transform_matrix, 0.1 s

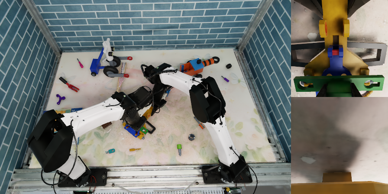R 297 13 23, -38 32 -86, -65 -76 0, 34. L 216 76 71, 13 -10 -99, -64 -77 0, 31. Camera -100 31 833, 51 0 -86, -2 -100 -1
right matrix: 0.659 -0.647 -0.384 0.297 -0.560 -0.763 0.324 0.013 -0.502 0.002 -0.865 0.023; gripper: 0.034
left matrix: 0.755 -0.644 0.127 0.216 -0.635 -0.765 -0.105 0.076 0.165 -0.001 -0.986 0.071; gripper: 0.031

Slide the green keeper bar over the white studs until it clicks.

right matrix: 0.659 -0.647 -0.383 0.297 -0.559 -0.763 0.324 0.013 -0.502 0.001 -0.865 0.023; gripper: 0.020
left matrix: 0.750 -0.649 0.126 0.214 -0.640 -0.761 -0.107 0.074 0.166 -0.001 -0.986 0.069; gripper: 0.016
